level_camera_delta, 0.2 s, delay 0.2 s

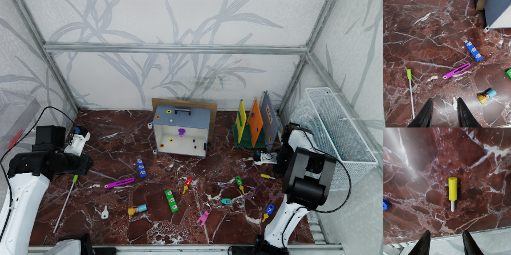R 382 830 465, 3 100 -5, 29 4 96, 37. L -352 663 402, 9 85 53, 98 1 -17, 31. Camera 902, 1 76 65, 100 -2 0

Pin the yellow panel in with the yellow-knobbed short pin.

R500506514506498503501 L500500500500500500499
